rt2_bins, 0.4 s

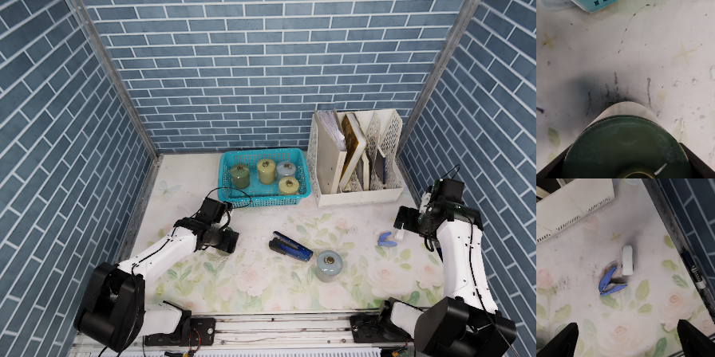R 244 -414 173, 37 -17 -91, -42 -91 0, 90. L 273 197 67, 37 -14 -92, -37 -93 -1, 81. Camera -125 29 883, 63 1 -78, -1 -100 -2

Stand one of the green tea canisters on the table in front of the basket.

0 128 128 128 128 128 128 0 128 128 128 129 128 128 0
